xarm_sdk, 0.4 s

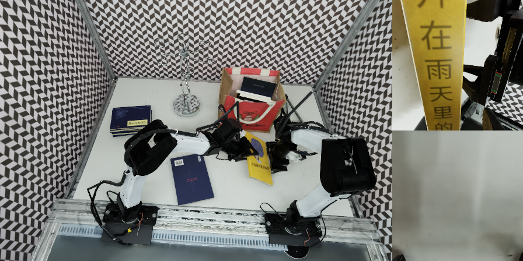R 253 -259 14, 0 6 -100, -100 -5 -1, 84. L 240 -158 91, 2 -84 -54, 4 -54 84, 34. Camera -170 45 867, 55 3 -83, 6 -100 0
right.set_servo_cartesian([252.6, -258.7, 13.6, -179.6, 3.3, -87.3])
right.set_gripper_position(768)
left.set_servo_cartesian([240.2, -158.2, 91.0, 122.9, 1.5, 2.2])
left.set_gripper_position(309)

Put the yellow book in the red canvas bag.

right.set_servo_cartesian([248.2, -269.4, 31.2, -180.0, 3.2, -85.8])
right.set_gripper_position(769)
left.set_servo_cartesian([244.3, -151.0, 91.8, 127.9, -0.7, 1.5])
left.set_gripper_position(0)
